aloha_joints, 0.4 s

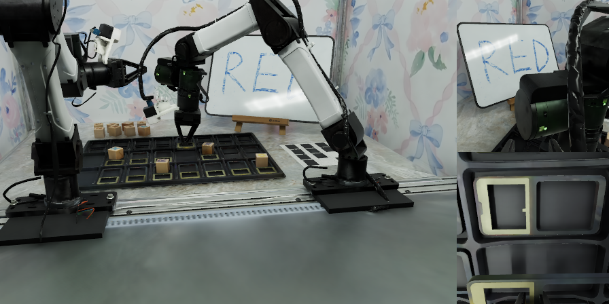R joints 51 126 102 -60 -4 -39, 274 49 55, 0 12 -99, 100 -1 0, 11. L joints 2 72 24 52 65 -5, 296 158 247, 44 -90 3, -90 -44 3, 27. Camera -756 90 373, 93 -15 -32, -16 -99 0
[0.042, 1.249, 0.422, 0.899, 1.131, -0.084, 0.28, 0.885, 2.191, 1.781, -1.054, -0.064, -0.679, 0.12]

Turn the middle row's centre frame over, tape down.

[-0.015, 1.319, 0.436, 0.983, 1.148, -0.101, 0.29, 0.772, 1.648, 1.165, -0.520, -0.343, -0.478, 0.00]
